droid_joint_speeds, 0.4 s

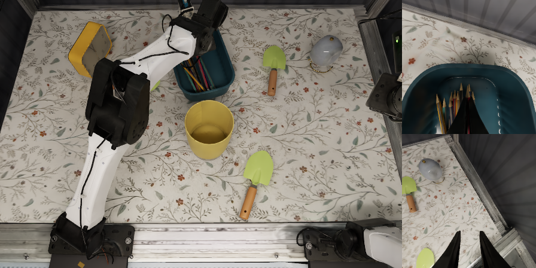R joints 7 70 72 -68 27 30, 273 -342 234, 42 -38 -82, -49 -86 15, 33. L joints -28 143 123 -38 -25 -42, 561 79 52, 61 15 -78, 31 -95 7, 6. Camera 0 37 726, 37 1 -93, 2 -100 -1

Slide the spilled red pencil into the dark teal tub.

[0.00, 0.00, 0.00, 0.00, 0.00, 0.00, 0.63, 0.03, 0.14, 0.25, -0.22, 0.09, -0.02, 0.99]
